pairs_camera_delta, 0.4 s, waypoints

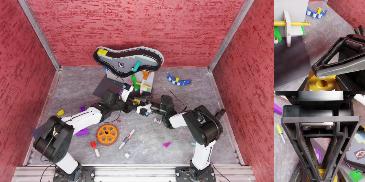R -6 65 945, -93 -25 26, 17 -94 -28, 51. L -15 65 940, 73 -7 68, 67 31 -68, 37. Camera 962, 3 -57 -82

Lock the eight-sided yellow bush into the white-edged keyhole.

R: position x=+47 y=+13 z=-14 rotation rx=+0.0 ry=+0.0 rz=-0.1 grip=+1 | L: position x=-46 y=-67 z=+19 rotation rx=+14.4 ry=-4.1 rz=-7.2 grip=-37
